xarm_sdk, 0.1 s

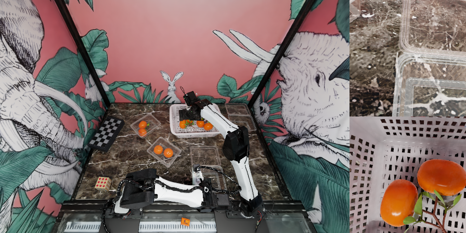R 497 -32 135, 43 18 -88, 15 -98 -13, 88. L 119 -60 101, 72 -1 -70, 8 -99 10, 79. Camera -122 61 882, 64 -1 -77, 0 -100 1
right.set_servo_cartesian([497.1, -32.3, 135.3, -171.9, -26.8, 4.9])
right.set_gripper_position(793)
left.set_servo_cartesian([119.0, -60.1, 100.5, 172.1, -45.4, 10.0])
left.set_gripper_position(712)

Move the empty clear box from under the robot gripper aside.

right.set_servo_cartesian([494.5, -34.2, 148.3, -171.7, -27.9, 4.8])
right.set_gripper_position(797)
left.set_servo_cartesian([121.6, -61.6, 98.6, 172.7, -45.6, 9.9])
left.set_gripper_position(720)
